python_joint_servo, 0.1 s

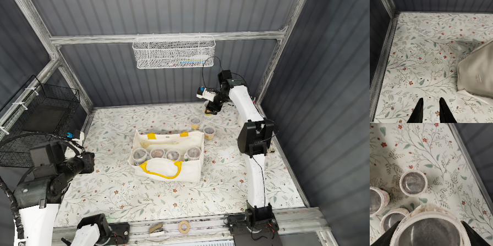R joints 5 134 137 -68 -19 -55, 535 -194 177, 36 37 -86, 88 -45 17, 68. L joints 9 42 56 -56 7 6, 225 322 262, 75 0 -66, 0 -100 0, 21. Camera -115 -22 825, 64 -4 -76, -7 -100 -1
right.servo_j([0.085, 2.345, 2.392, -1.185, -0.336, -0.967])
right.gripper.move(0.068)
left.servo_j([0.156, 0.727, 0.984, -0.984, 0.122, 0.102])
left.gripper.move(0.021)

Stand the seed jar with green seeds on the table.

right.servo_j([0.034, 2.461, 2.450, -1.172, -0.369, -1.018])
right.gripper.move(0.062)
